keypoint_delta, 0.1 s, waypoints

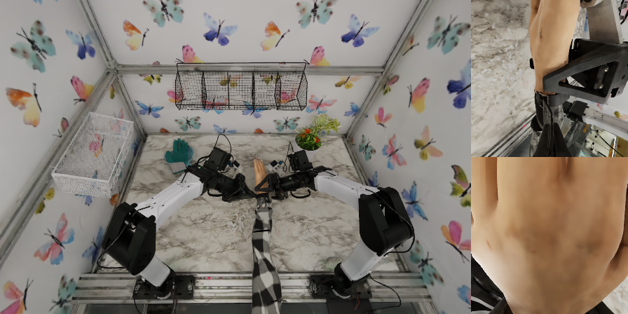R 109 737 423, -86 50 -3, 50 87 2, 60. L 59 689 382, 79 61 -1, 61 -79 3, 2. Camera 881, 1 78 63, 100 -1 0

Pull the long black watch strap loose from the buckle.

R503505499523542502486472499 L499498499500500503506493503
